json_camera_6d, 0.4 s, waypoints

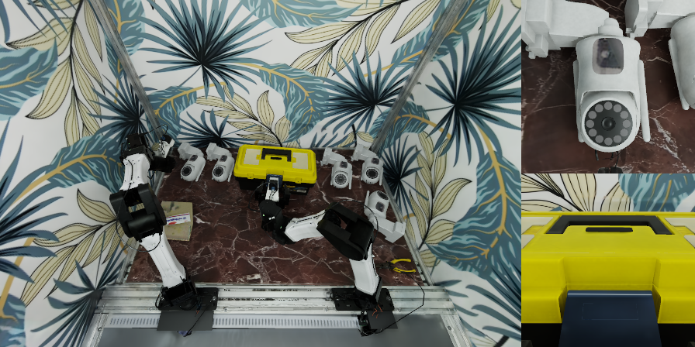R 53 52 895, 12 -73 67, 99 10 -7, 87. L -380 -40 952, 28 2 96, 95 17 -28, 0. Camera 884, 0 -62 -79
{"right": {"position": [0.053, 0.052, 0.895], "rotation": [0.014, -0.673, -0.740, 0.993, 0.096, -0.069], "gripper": 0.087}, "left": {"position": [-0.380, -0.040, 0.952], "rotation": [0.172, -0.985, -0.034, 0.945, 0.174, -0.275], "gripper": 0.000}}

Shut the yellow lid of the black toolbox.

{"right": {"position": [0.051, 0.076, 0.862], "rotation": [0.011, -0.672, -0.741, 0.995, 0.083, -0.060], "gripper": 0.088}, "left": {"position": [-0.380, -0.040, 0.953], "rotation": [0.174, -0.984, -0.042, 0.946, 0.178, -0.272], "gripper": 0.000}}
